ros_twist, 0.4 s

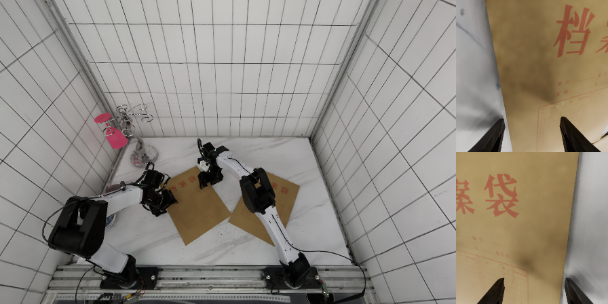R 396 44 24, -9 36 -93, 54 -77 -34, 60. L 284 204 23, 20 -29 -94, 54 -77 35, 61. Camera -126 -59 899, 64 0 -77, 0 -100 0

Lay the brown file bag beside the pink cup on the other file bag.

right_twist: {linear: {x: -0.015, y: 0.023, z: -0.002}, angular: {x: -0.01, y: 0.01, z: -0.01}}
right_gripper: {position: 0.060}
left_twist: {linear: {x: 0.013, y: -0.016, z: 0.000}, angular: {x: 0.00, y: 0.00, z: 0.00}}
left_gripper: {position: 0.060}
